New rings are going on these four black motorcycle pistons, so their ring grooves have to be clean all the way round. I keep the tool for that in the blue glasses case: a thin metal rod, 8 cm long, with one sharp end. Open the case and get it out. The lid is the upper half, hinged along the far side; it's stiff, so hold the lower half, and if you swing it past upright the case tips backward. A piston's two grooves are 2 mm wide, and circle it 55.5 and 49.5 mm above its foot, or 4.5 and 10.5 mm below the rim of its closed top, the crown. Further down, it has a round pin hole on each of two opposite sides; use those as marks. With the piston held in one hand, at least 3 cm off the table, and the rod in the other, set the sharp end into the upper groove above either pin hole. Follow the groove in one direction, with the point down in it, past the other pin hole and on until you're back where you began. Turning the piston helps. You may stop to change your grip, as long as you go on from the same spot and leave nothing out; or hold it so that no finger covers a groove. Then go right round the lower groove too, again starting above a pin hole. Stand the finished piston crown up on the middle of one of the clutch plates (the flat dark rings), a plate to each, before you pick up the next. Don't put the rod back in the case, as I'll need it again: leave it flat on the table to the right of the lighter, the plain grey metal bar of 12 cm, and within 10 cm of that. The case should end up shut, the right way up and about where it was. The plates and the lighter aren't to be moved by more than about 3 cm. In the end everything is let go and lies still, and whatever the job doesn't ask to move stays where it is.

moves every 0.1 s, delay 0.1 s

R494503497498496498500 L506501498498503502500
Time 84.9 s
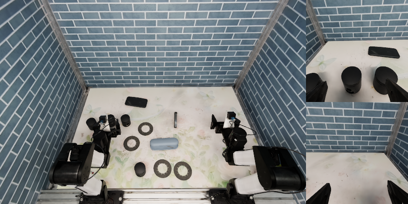C550 R594684378503509600600493498092 L436693376495518598600502505092

R488506494495492496500 L512501496496506504500
R472514487489480491500 L527503490492515508500
R458519480485469488500 L542502486489523512500
R442530472481457486500 L559507480484533517500
R432540466478449486500 L569514475480540521500
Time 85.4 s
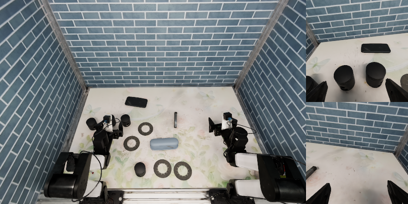C550 R585687374482520596596484522092 L446691373510524597599510487092

R425544463479443489500 L575519473479545523500
R422540460482441493500 L576522469479548523500
R422537458484440496500 L576525466480549523500
R423535455484441498500 L575522463481550521500
R432528457486446499500 L575519463482550520500
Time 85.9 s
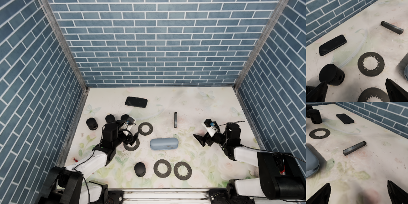C550 R558703363431546556558489581092 L476694364550550570569526433092

R440523459488452499500 L572518462482549520500
R457516465490463500500 L563516463484544518500
R470511470492472500500 L554514464485540517500
R484505478494483501500 L536511470488530513500
R491501484495490502500 L524508475490523510500
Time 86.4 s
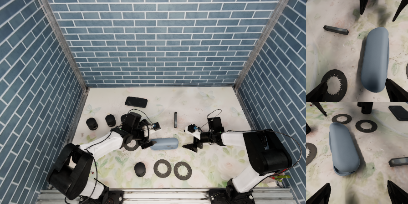C550 R541711354417553517518496598092 L502699355563572528518522404092

R495499488496494503500 L510505481493514506500
R496498491497496503500 L503503487495508503500
R496497493497496503500 L501501491496505501500
R496497494497497503500 L502499494497503499500
R496497495497497503500 L503497495497503499500
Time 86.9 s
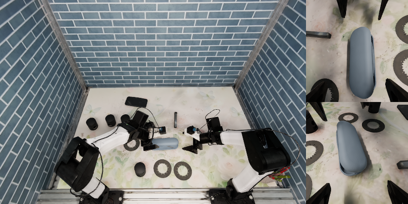C550 R541711352416553513514498599092 L504701351561577519508518402092

R497498497498498502500 L503497496498503499500
R498498499 L503497497498502499500
L502498499
L502499499
hold
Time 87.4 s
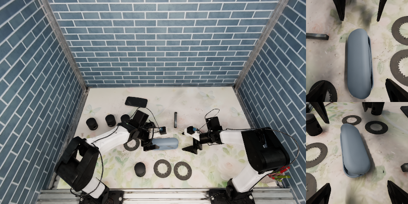C550 R540710351415551510512501599092 L505700350562577516506516401092

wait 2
R498503500 L502503502504500500500
R496506500 L504507503508500501500
R491513499501500500492 L507514505513499501494
R489518499501501500492 L507522506516498502494
R492517499501502499495 L503519508514497502500
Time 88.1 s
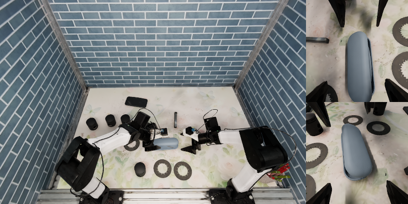C550 R537712351414550508510501600085 L507703349563575520503523403087

R493516501501503499493 L501514513511497501500
R494513504502503499493 L499508515509496500500
R494514504501503498500 L498509513507497500500
R496513502501503498500 L496511509505497501500
R497511502501504498494 L495510507504498501500
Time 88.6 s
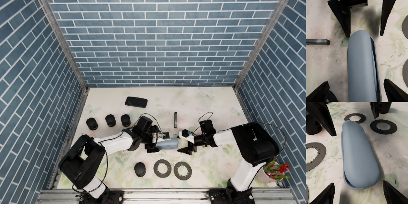C550 R533717350414550507508501600079 L509706351563573526504530405087

R498511502501504498494 L494509506503497501500
R497511502501504498500 L494509505503497501500
R499510502500504498500 L493509504502497502500
R500509502500503498500 L493509504502497502500
R500508503500503498500 L493507504502497502500
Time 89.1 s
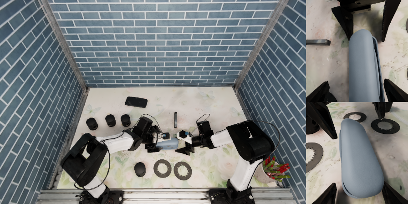C550 R531719350413550508509501600073 L510708352563573527504531405087

R501507502501503498500 L493506503502497502500
R501505503501503498500 L493506503501497502500
R502504503501504498500 L493506503501497502500
R503504503501504498500 L494505503
R503504502501503498500 L495504502
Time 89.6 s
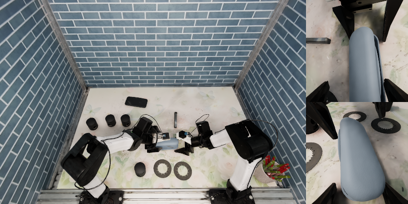C550 R530719350414550508509501600073 L508709353562573528505532405087

R504505501501503498500 L498502501
R503504501500503498500
R503503500
R501501501
hold
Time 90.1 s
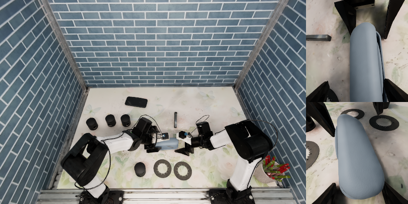C550 R531721351415551510512500599073 L508709353561573529506533406087

hold
hold
hold
hold
R500499500500499500460
R500500499500499500460
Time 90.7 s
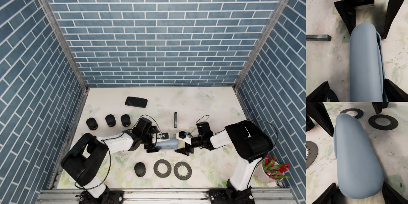C550 R531721351415551511513500599056 L508709353561573529506533406087

R500500500500499500460
R500500500500499500460
R500499500500499500460
hold
hold
hold
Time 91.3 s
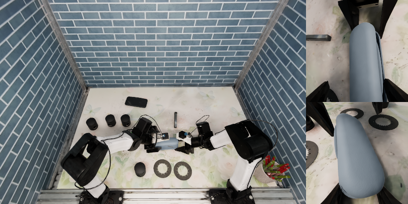C550 R531721351415552510512500599056 L508709353561573529506533406087

hold
hold
hold
hold
L500501504
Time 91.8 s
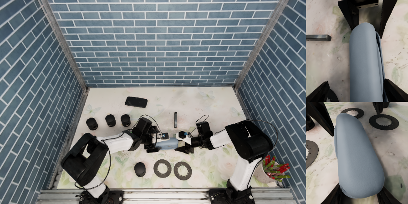C550 R531721351415552510512500599055 L508709353561574529506533406087

L499501508
L499497510
L500490513
L502483513
L502483512
L500483514
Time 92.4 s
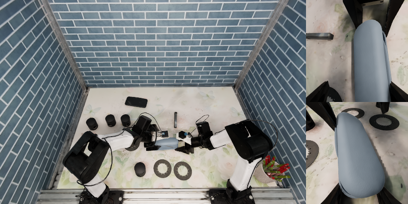C550 R531721351415552510511500599055 L507709356560574529506532405087

L500482517
L499482519
L499484520
L499488517
L499491514
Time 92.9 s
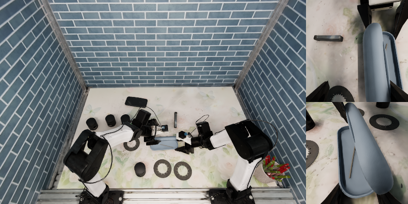C550 R531721351415552510511500599055 L507704362561574529507532406087

L499493511
L499494509
L499494509
L499494510
L499494509
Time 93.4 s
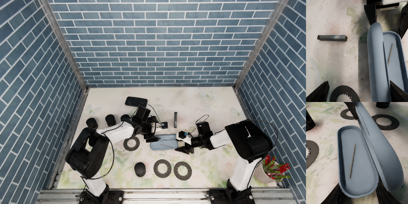C550 R531721351415552510511500599055 L507703365561574528506532405087

L499494507
L500494505
L500494504
L500494504
L500494505
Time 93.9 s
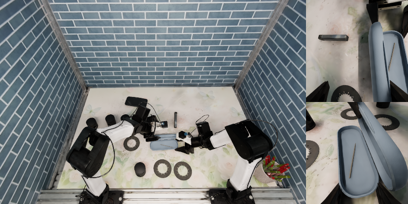C550 R531721351415552510511500599055 L507703366561574528506532405087

L501495504
L501496503
L501498501
hold
hold
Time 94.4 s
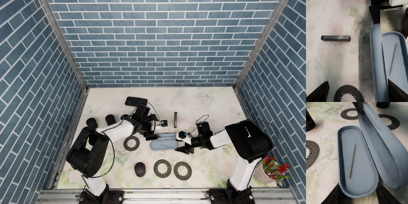C550 R531721351415552509511500599055 L507702367561574529506532406087

hold
hold
R500500500501500500514
R500500500501500500512
R500500500501500500511
hold
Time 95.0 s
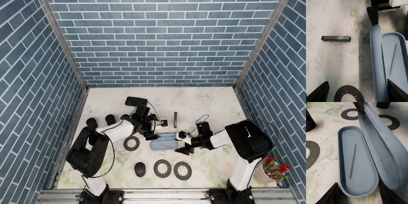C550 R531721350415551509511501599066 L507701367561573529506532406087

hold
hold
R503500500500501500508
R505499500500501500508
R507497499500500500505
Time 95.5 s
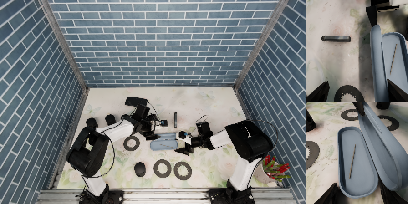C550 R531721351415551510511500599071 L507701367561573529506532406087

R509495499
R515491498499501500500 L500497497
R520488497499502500500 L500494495
R527478499499509501490 L502489488498498503494
R532472500499514503490 L503484482497498505494
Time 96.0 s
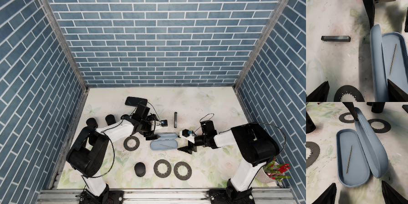C550 R537715353414549516516496599070 L507702366561574528506531405084

R535463506500522508479 L505481475494495512484
R536457513500529512485 L507480470492493517487
R532458517501529515481 L506489468490491525475
R528458522503528517488 L501501465488489533482
R521468522502523514489 L495514465490488538474
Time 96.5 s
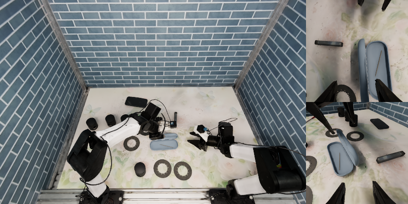C550 R550698355418536544546496589039 L515693357547585524502526404052

R517477519502518511495 L490525464491488542483
R511485515501512507500 L482532470495489540480
R508491512501508504500 L480530479499490535488
R506495509501506501500 L478532493501492526489
R505498507501505500500 L480534503502493518494
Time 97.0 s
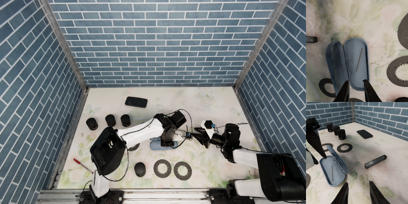C550 R553693358420527554556500583035 L519702347512597519498520402024

R505500506500505500500 L483533509503495511494
R505500506501505499500 L487532511503496507500
R504501505500504499500 L488527509502497505500
R503501503 L490522507502498505500
R502501502 L491514504502499504500
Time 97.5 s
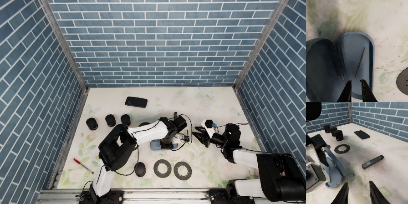C550 R554693359423527557559500581035 L517713350502598521500521402017

L491509501501499504500
L490508499501499505500
L488508498501499505500
L488508498500499505500
L488508498500499505500
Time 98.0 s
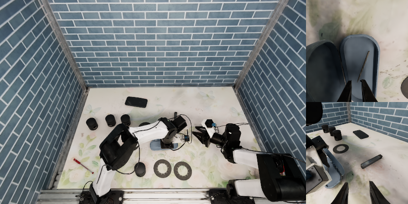C550 R555693360423527558560500580035 L517714351503598522501522402017

L490505498500499505500
L493503498500500504500
L495503498
L497502498
L498502498
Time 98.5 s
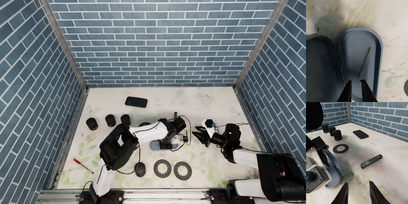C550 R555693360423527558560500580035 L515715351500597523500523403017

L499501498
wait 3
L500502499
L500504500
L499509500
L500510501
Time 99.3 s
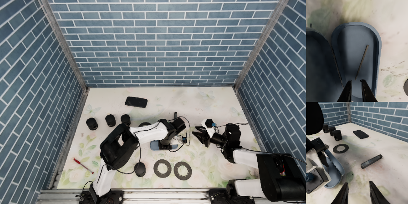C550 R555693360423527558560500580035 L513716350497598521500521402017

L500510502501501499500
L502509504
L504508506501501498500
L504507506501501497500
L503506506
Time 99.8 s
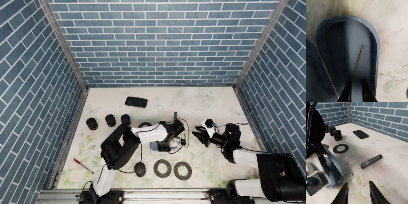C550 R555693360423527558560500580035 L512720349497598521499521402017

L503505505
L503505505501500498494
L503505505502500498494
L503505506502500498492
L503506507502499498495
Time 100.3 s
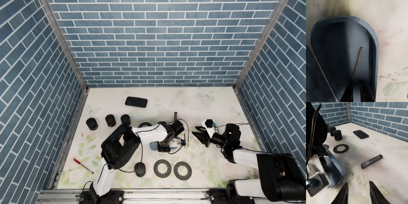C550 R554693360423527558560500580035 L512721349497598520498520402008

L503505506502499498492
L502505505501499498495
L502506502
L502506502
L502505502
L502505502
L502505502
L502505502
L502505502
L502505502
L502505502
L502505502
L502505502
L502505502
L502505502
L502505502
L502505502
L502505502
L502498501500500498516
L502491500500500498516
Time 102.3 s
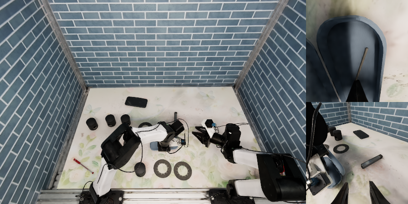C550 R554693360423527558560500580035 L512721350497598522498522402002

L502486499500500498512
L502482498
L502482499
L503482499
L503482499
L503482499
L503482499
L503482499
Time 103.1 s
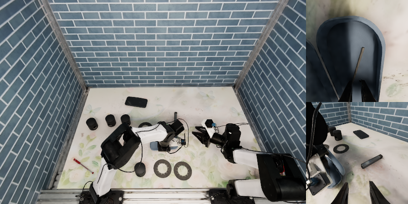C550 R554693360423527558560500580035 L512721350497598521498521402015

L504483500
L506484502502500497500
L506488503502500497500
L504495502
hold
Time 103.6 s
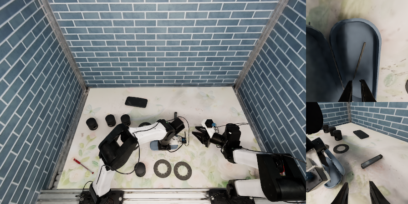C550 R554693360423527558560500580035 L513716350499597522498522403015

L500503499
L500503500
L500503500
L500503500
L500503500
L499503500
L499503499
L499502499
L499502499
L499504500
L500506501501500501500
L501511502
L501514503502500501500
L500515503
L499517503
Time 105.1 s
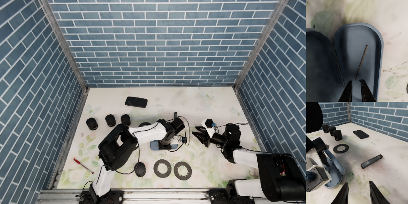C550 R554693360423527558560500580035 L514716351501597524499524403015

L499518503
L498518502
L497516501
L496515501
L497514501501501502496
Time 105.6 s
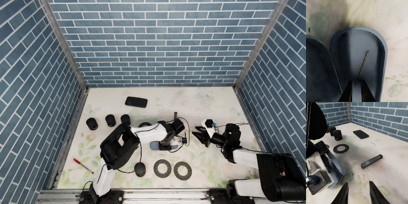C550 R554693360423527558560500580035 L515719351501597524499524403015

L497515501
L497514501500501503493
L497512502500501503495
L497510501500501503492
L498509501501501503495
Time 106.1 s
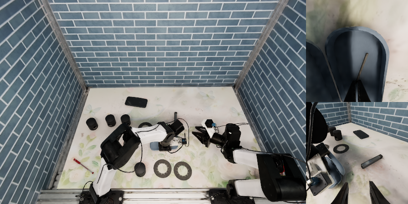C550 R554693360423527558560500580035 L514721351501597524499524403000

L498509501
L497509501
L496509501
L496509500
L497508500
